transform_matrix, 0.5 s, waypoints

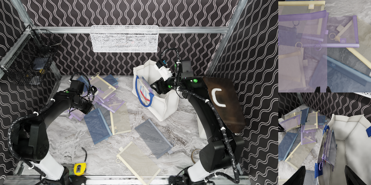R 406 -149 303, 58 54 -60, 66 -75 -4, 69. L 384 237 106, 38 -14 -92, -55 -83 -10, 12. Camera -129 -55 885, 63 0 -78, 0 -100 0
right matrix: 0.474 0.660 0.583 0.406 0.375 -0.750 0.545 -0.149 0.797 -0.040 -0.603 0.303; gripper: 0.069
left matrix: 0.744 -0.552 0.377 0.384 -0.545 -0.827 -0.137 0.237 0.387 -0.104 -0.916 0.106; gripper: 0.012

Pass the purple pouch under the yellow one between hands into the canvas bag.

right matrix: 0.606 0.758 0.240 0.300 0.293 -0.493 0.819 -0.155 0.739 -0.426 -0.521 0.354; gripper: 0.070
left matrix: 0.563 -0.526 0.638 0.349 -0.477 -0.837 -0.269 0.137 0.675 -0.153 -0.722 0.153; gripper: 0.000
